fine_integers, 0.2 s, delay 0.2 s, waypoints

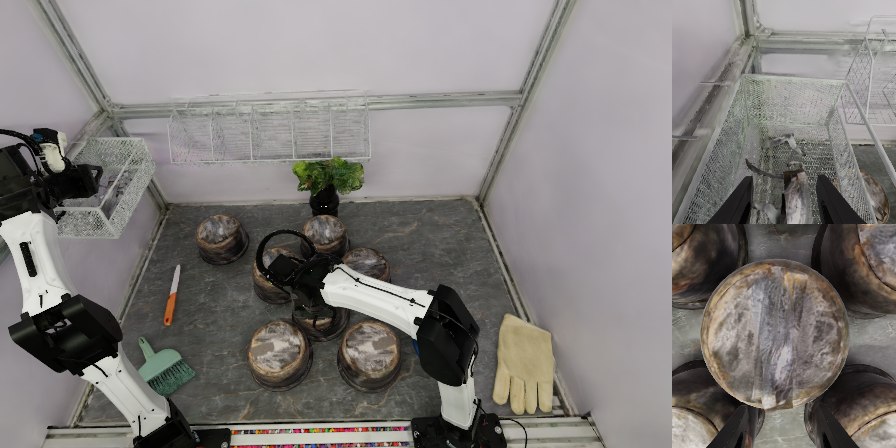R 261 -8 127, 32 -3 -95, -3 -100 2, 50. L 509 518 382, 92 -2 -38, -1 -100 2, 46. Camera -135 -46 893, 66 -1 -76, -5 -100 -2
26125,-751,12715,30755,-354,5113,5006,50851,51803,38185,25941,-20,17291,4569

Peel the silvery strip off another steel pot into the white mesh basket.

26071,-709,12696,30745,-392,4998,5024,50457,51240,40295,25850,-44,17487,4584
